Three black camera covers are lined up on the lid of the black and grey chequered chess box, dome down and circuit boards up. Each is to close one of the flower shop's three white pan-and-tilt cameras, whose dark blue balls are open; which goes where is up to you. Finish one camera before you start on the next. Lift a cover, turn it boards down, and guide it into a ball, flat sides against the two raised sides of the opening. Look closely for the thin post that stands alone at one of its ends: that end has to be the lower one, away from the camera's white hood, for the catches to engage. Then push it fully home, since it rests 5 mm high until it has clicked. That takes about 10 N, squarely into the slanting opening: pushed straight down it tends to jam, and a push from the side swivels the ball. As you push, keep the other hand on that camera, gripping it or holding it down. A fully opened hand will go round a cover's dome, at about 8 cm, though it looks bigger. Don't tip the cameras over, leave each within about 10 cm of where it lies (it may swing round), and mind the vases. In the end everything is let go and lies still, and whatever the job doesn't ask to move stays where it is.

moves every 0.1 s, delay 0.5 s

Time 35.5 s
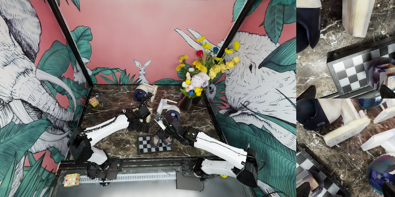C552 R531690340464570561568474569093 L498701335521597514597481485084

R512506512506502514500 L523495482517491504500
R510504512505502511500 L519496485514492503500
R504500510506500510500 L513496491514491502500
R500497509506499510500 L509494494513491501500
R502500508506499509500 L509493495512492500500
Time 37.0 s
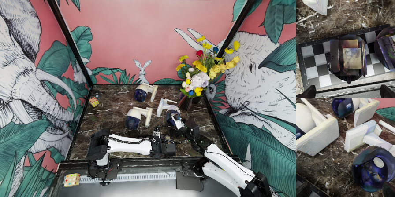C552 R550696348455550574583492556093 L520705312506588548599499489084

R496500503 L496492504504498501500
R496501503 L496493503503498501500
R496502503 L495494503503499502500
R497502502 L496495503503499501500
R498502502 L497496502
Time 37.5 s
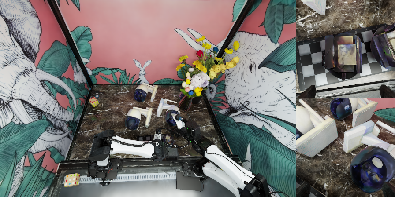C552 R551696348454548575583493555093 L522705311506586550600499490084

R499502501 L498498501
hold
hold
hold
hold
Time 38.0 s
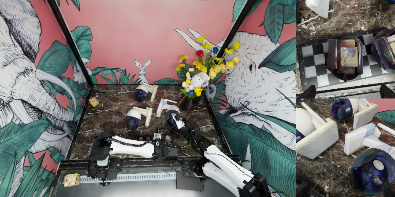C552 R550696349453546575583493556093 L521704312504585553600501491084

L500512507498501500500
L500525514497502500500
L500531515497503500500
L501533517496503500500
L506530514496503498500
L508529512496503497500
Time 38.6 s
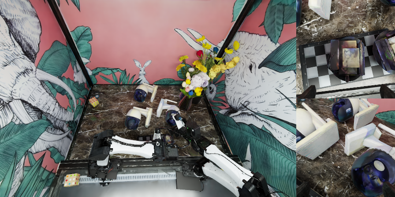C552 R550696349452546575582493556093 L520704312504584553600501491084

L507528510497503498500
L506522506497503498500
L506519504497503499500
L504518504497502499500
L503519504497501499500
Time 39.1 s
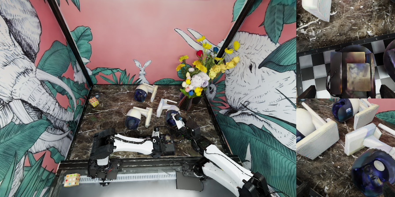C552 R550696349452546575582493556093 L519713319503585553600502491084

L500519504496501500500
L502511503498500499500
L504504502499500499500
L504503500
L503504500
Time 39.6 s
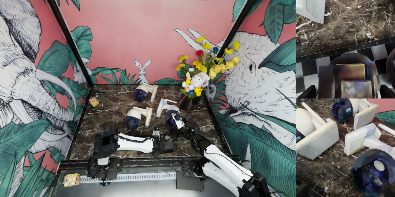C552 R550696349452546575582493556093 L521717322505584553599501489084

L503503501
L502504501
L502504501
L503504501
L503503500
L503502500
L502501500
L502500500
hold
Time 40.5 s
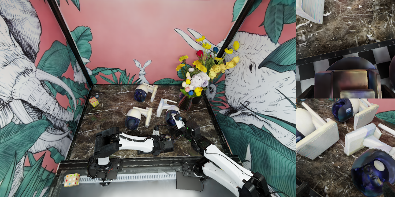C552 R550696349452546575582493556093 L521719323505584553599501490084

hold
hold
hold
L500500500500500500460
L500500500500500499460
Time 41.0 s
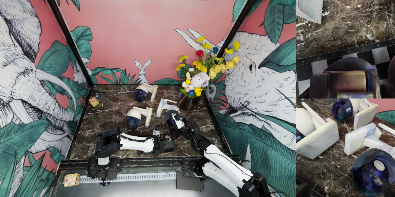C552 R550696349452546575582493556093 L521719323506584553599500490084

L500500500500500499460
L500500500500499500460
L499500500500500500460
R498492502502500505500 L499488500
R496484504505500510500 L500476500
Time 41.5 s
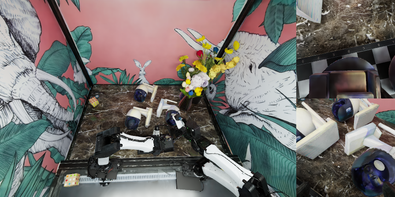C552 R550696349452546575582493556093 L521719323505585553599500489069

R494475506508499514500 L500465502497498495490
R492468507510498518500 L498457505494496491490
R490460507512497521500 L494455508490494485490
R489455505513495522500 L493455510487494482490
R489453503514494523500 L495458510486495480490
R490452501515493522500 L498460509486497478490
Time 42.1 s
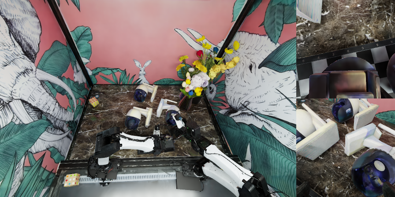C552 R550696349451544576583496556093 L523716323506585552599499490069

R490452499515492522500 L500461509487500477490
R490451497515491521500 L503459510488501475490
R490452495515490520500 L505458511490503473490
R490455494515490518500 L506457511492504471490
R490459491514489516500 L508455511494505470490
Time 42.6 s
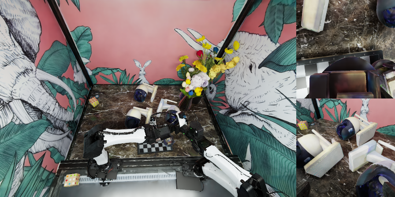C552 R547686352442524578581508558093 L520701329520589541597477502069

R490460490514488515500 L508454511495506469490
R490461487514487514500 L510453511497508469490
R489464486514486512500 L511451511499509469490
R488468483514486510500 L513447509502511468490
R487470482514485509500 L514443507504512468490
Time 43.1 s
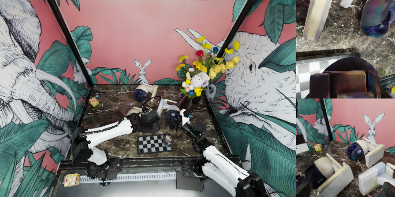C552 R544673352432500574573515567093 L517687337545584531586450511069

R491477485511489507500 L514454502505511475490
R490480485510489506500 L513454500506512477490
R491483486509490505500 L512455499507512478490
R491485487508490504500 L509453501508511478490
R493488489506493503500 L508458500508509481490
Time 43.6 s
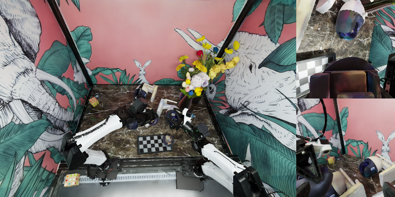C552 R540663348424482562560515579093 L517673344570566526566426512069

R494488489506493503500 L508459497509510483490
R494489490505494503500 L507461496509509485490
R493491491505494502500 L506462497509509485490
R493492491504494502500 L505462497509508486490
R494491491504494502500 L505463497510507487490
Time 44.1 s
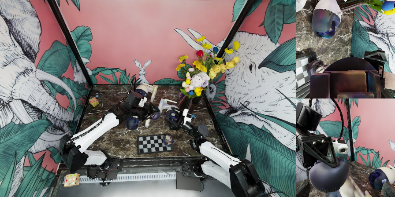C552 R537659346419474552551510585093 L519664347583551521551414507069

R494491492504495502500 L505464497510507487490
R494491492503495502500 L505463498510507487490
R494492493503495502500 L504463498510507487490
R496492494503496502500 L504466497509506489490
R496493495502497502500 L504470496509505491490
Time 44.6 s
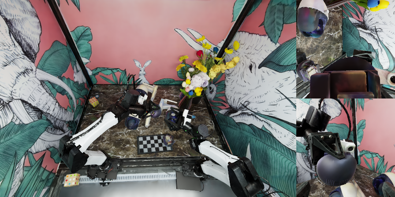C552 R535658344417470547547508588093 L519660348589543518543410503069

R497493495502497501500 L504472496509504492490
R497493496502498501500 L504473497508504492490
R498494497 L504474497508504492490
R498494497 L504474497508503492490
R499494498 L503477498508503493490
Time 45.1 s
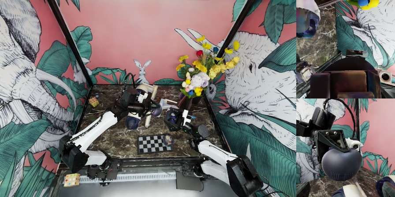C552 R534657343416469544544506589093 L520657348591538516538408500069

R499495499 L501482498506502495490
R500496500 L500488497504501497490
R500497500 L500494498
hold
L500503500
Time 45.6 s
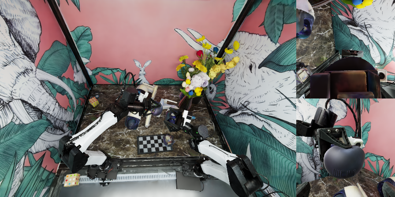C552 R534657342415468542543506590093 L520653348593533515534406496069

L500504501
L500504501
L500504501
L500504501
L500504501
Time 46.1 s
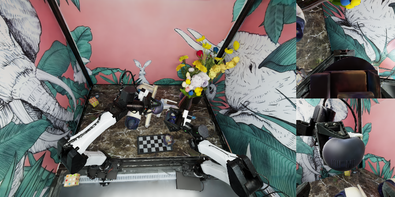C552 R534656342415467542542505590093 L520649348594529516531405491069

L500504501
L500504501
L500504501
L500504501
L500504501
L500504501
L500503501
L500503501
L500503500
L500503500
L500502500
L500502500
R489496506499500500500 L500502500
R479492512497501500500
R481494514497502499500
R482500518495504498500
R484506519495505498500
R482505519495504498500
R485505517496504498500
R489504515497504498500
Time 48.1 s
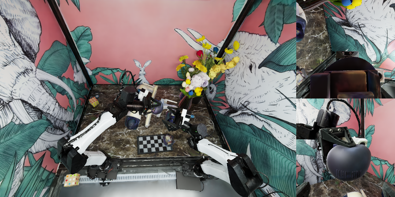C552 R528651341414465538539504592093 L520649348594530516531405492069

R490504513498504498500
R491505512497504498500
R492506512497503498500
R494507511497503498500
R496506507498501499500
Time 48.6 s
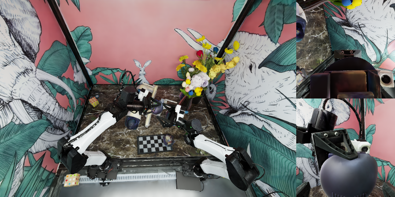C552 R522649345415467540540506591093 L520649348594530516531405492069

R497505502498499500500
R498504501
R498504501
R498504501
R498504502
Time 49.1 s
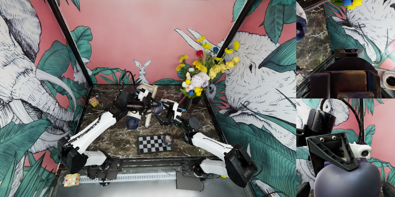C552 R519648347415467541541507591093 L520650348594530516531405492069

R498504502
R498504502
R498504501
hold
hold
hold
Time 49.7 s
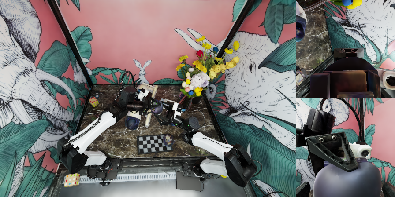C552 R519648347415467541541507591093 L520650348594530516531405492069

hold
hold
R500501500500500500460
R500501500500500500460
R500501500500500500460
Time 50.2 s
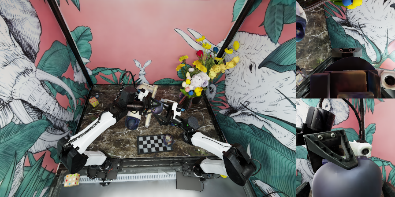C552 R519649347415467540540508591093 L520650348594530516531405492069

R500500500500500500460
R500500500500500500460
hold
hold
hold
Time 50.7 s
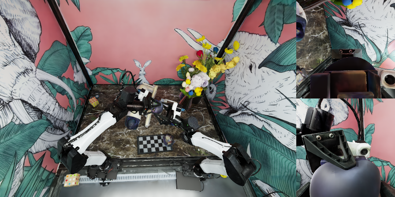C552 R519649348415467541541508591085 L520650348594530515531405492069

hold
L500500501500500500519
L500500500500500500519
L500500500500500500518
hold
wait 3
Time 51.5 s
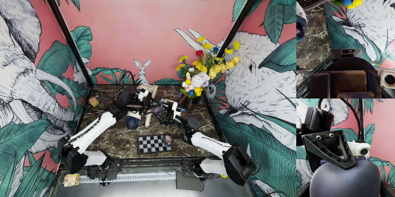C552 R519649347414468540540508591085 L520650348594530515531405492086

R509502496
R518505491
R530510485
R539510481
R531503484
R526509489502502497490 L502503504500499502467
R523518495501505492490 L504507508500499504467
R523532502499509485490 L507513515501497508481
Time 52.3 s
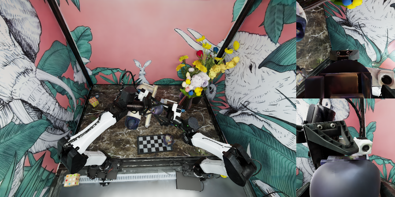C552 R522653346414469541540509591085 L520650348594530515531405492087

R521542509497512480490 L508514519502496510500
R516548514495512476490 L509516522504496513500
R514555516492512474490 L510519523505496514500
R514556517491511472490 L510524526505495517500
R514552517491511472490 L510529528506495519500
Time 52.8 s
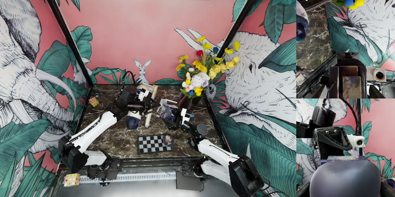C552 R534656343415472545545506589085 L521653350593533516534406493055

R516543516492510472490 L509531530507495521500
R517535514494510472490 L508532531507496522500
R514523509497507479490 L503523521506497517500
R515522507496506479490 L502524520506498517500
R517522507495506478490 L503526521507498519500
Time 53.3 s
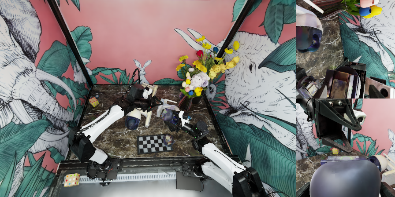C552 R538673347417500556556498583085 L527661360586547522550414490055

R515514506497505482490 L504519519506499515500
R517515506496505481490 L504526521506499518500
R519520505494505479490 L502530522506500520500
R517517505495505482490 L503522519506500517500
R520516505494505481490 L503528520507500519500
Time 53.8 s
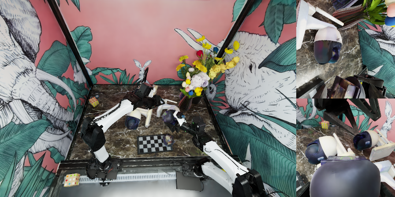C552 R543684351426527562561488578085 L530671370573562528567427486055

R522517504494505479490 L501531521508500521500
R519513504495503482490 L501523519507501518500
R521513504494503481490 L500528521507501520500
R523515503493503479490 L499531522508501522500
R520512503494503482490 L499524518507501518500
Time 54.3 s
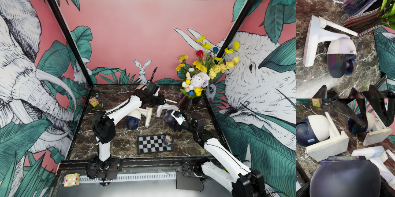C552 R547689352437545563561479576085 L534681378561572532579442481055

R521511502494503482490 L498527516506502519500
R520512502494502483490 L497525515506502518500
R519510503494502483490 L498521517507501517500
R515508502496501487490 L497518511505501514500
R514506501496501488490 L496517508504501514500
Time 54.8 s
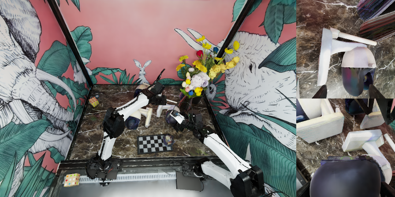C552 R554693354452563561559471576085 L537691388546580539588462473055

R512506501496500490490 L496514507503500512500
R511504502496500490490 L496512507503500511500
R510504502497500492490 L496513505502500511500
R509503501498500492490 L495513504502500510500
R508503501498500493490 L496512504502500510500
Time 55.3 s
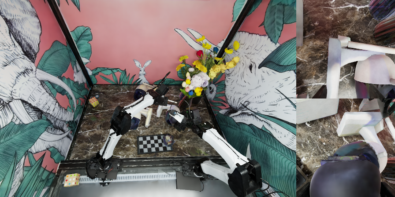C552 R558697355464573558555467576085 L538699393536583543592477469055

R508502502498500493490 L496512504502500509500
R506502502498500494490 L497511504502500509500
R505501501498499495490 L496510502501500507500
R503500500498499497490 L496507500500500506500
R502499500 L496505499500499505500
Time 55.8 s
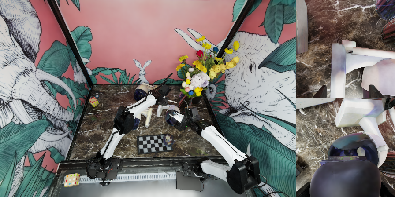C552 R562700356473579555552464577085 L538702396528584547593487467055

R502498500 L496505499499499504500
R501498499 L497505498499499504500
R501498499 L497505498499499504500
R501498500 L497505498499499504500
L497504498499499503500
